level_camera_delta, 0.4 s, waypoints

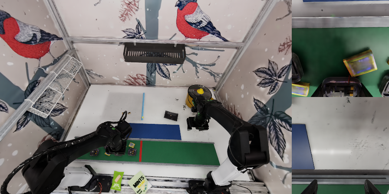R 311 727 369, 0 100 0, 100 0 -4, 64. L -149 767 241, 0 100 -2, 100 0 -5, 49. Camera 809, 1 75 66, 100 -1 0

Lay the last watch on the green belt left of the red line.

R500500500500500500501 L497502499502499500490
